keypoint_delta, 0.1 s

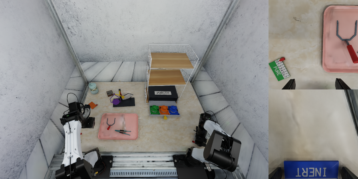R 482 875 273, 23 97 -10, -39 0 -92, 86. L -311 733 330, 0 95 32, 100 -1 1, 57. Camera 890, 0 75 66, 100 0 0

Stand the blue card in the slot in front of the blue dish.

R500500501497501496501500504 L500500500496500500505500500
